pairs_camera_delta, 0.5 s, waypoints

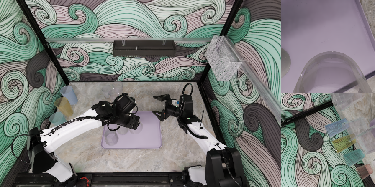R 80 64 803, -81 -24 53, 1 91 42, 96. L -46 154 757, 35 33 88, 90 14 -41, 70. Camera 877, -1 -65 -76

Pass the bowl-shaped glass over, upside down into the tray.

R: position x=+0 y=+0 z=+0 rotation rx=+0.0 ry=+0.0 rz=+0.1 grip=+1 | L: position x=-13 y=+18 z=-2 rotation rx=+0.8 ry=-9.6 rz=+8.5 grip=-15
